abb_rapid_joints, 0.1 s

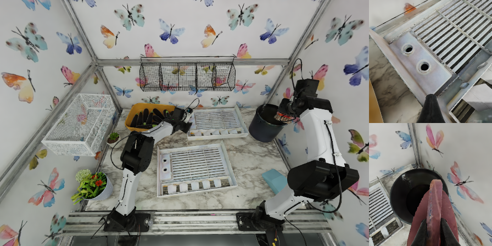R joints -16 100 109 -53 15 8, 438 -481 307, 59 -44 -68, -55 -83 7, 18. L joints -26 130 99 -14 8 8, 528 18 72, 56 -44 -71, -62 -79 0, 0. Camera -53 42 802, 63 0 -77, -1 -100 0
T_ROB_R: MoveAbsJ [-16.4,100.5,109.2,-53.5,15.0,8.4], vmax, fine, tool0;
T_ROB_R: g_MoveTo 17.9;
T_ROB_L: MoveAbsJ [-25.7,130.4,98.9,-13.7,8.5,7.7], vmax, fine, tool0;
T_ROB_L: g_MoveTo 0.0;

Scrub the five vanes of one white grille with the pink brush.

T_ROB_R: MoveAbsJ [-18.3,103.7,116.7,-55.1,7.1,3.9], vmax, fine, tool0;
T_ROB_R: g_MoveTo 0.0;
T_ROB_L: MoveAbsJ [-25.6,130.9,99.1,-15.0,8.7,7.7], vmax, fine, tool0;
